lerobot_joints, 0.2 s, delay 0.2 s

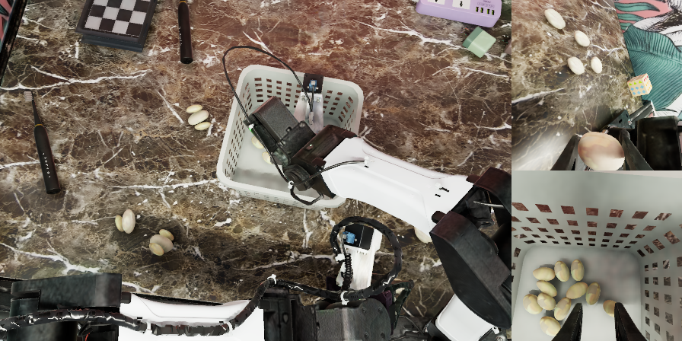R joints 45 103 62 -27 28 47, 335 -91 64, 57 -11 -82, -17 -99 2, 29. L joints -87 109 65 9 -22 -68, 75 -205 114, 38 -75 -54, -33 -66 68, 37. Camera -10 -7 883, 33 0 -94, -1 -100 -1
{"right_j1.pos": 44.5, "right_j2.pos": 102.7, "right_j3.pos": 62.5, "right_j4.pos": -27.3, "right_j5.pos": 28.5, "right_j6.pos": 47.1, "right_grip.pos": 30, "left_j1.pos": -86.9, "left_j2.pos": 109.0, "left_j3.pos": 65.2, "left_j4.pos": 8.7, "left_j5.pos": -21.6, "left_j6.pos": -67.5, "left_grip.pos": 38}

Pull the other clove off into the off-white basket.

{"right_j1.pos": 43.7, "right_j2.pos": 91.8, "right_j3.pos": 67.7, "right_j4.pos": -37.9, "right_j5.pos": 21.4, "right_j6.pos": 41.0, "right_grip.pos": 30, "left_j1.pos": -81.3, "left_j2.pos": 117.8, "left_j3.pos": 76.4, "left_j4.pos": 3.1, "left_j5.pos": -23.3, "left_j6.pos": -54.9, "left_grip.pos": 0}
